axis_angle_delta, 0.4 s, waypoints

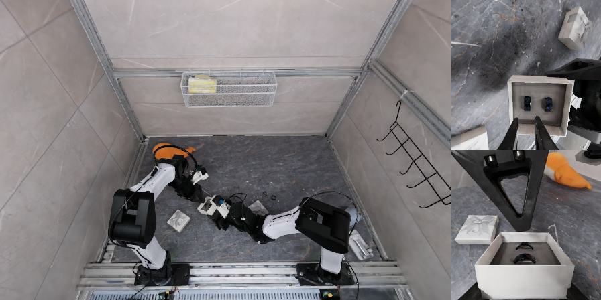R 230 116 84, 52 74 -42, 82 -57 1, 68. L 262 173 111, -14 -56 -82, -45 -70 55, 18. Camera -122 67 901, 64 0 -76, 0 -100 0

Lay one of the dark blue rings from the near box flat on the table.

right position: 0.0 0.0 0.0; rotation: 0.91 -0.39 -0.11 0.1; gripper: 6.6
left position: -0.7 -1.7 -2.3; rotation: -0.47 0.40 -0.79 2.3; gripper: 1.7
